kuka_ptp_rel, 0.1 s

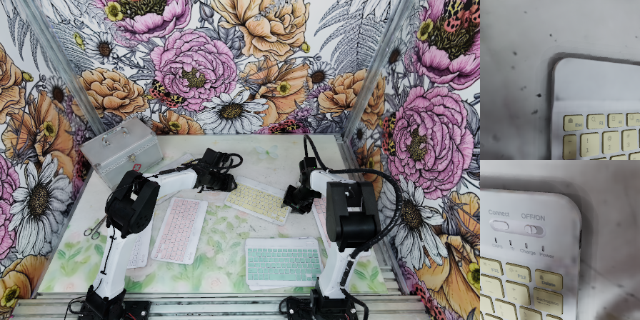R joints 0 107 64 -40 -19 26, 344 -251 20, 12 31 -94, -39 -86 -33, 39. L joints -32 131 93 -17 15 -21, 444 -31 22, 31 -51 -80, -36 -84 40, 41. Camera -147 -66 877, 65 0 -76, -1 -100 0

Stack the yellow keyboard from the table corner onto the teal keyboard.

R: PTP_REL {A1 0.49, A2 0.34, A3 0.27, A4 -0.08, A5 0.24, A6 0.04}
R: GRIP(39.7)
L: PTP_REL {A1 -0.27, A2 0.01, A3 0.06, A4 0.01, A5 -0.24, A6 -0.21}
L: GRIP(40.4)
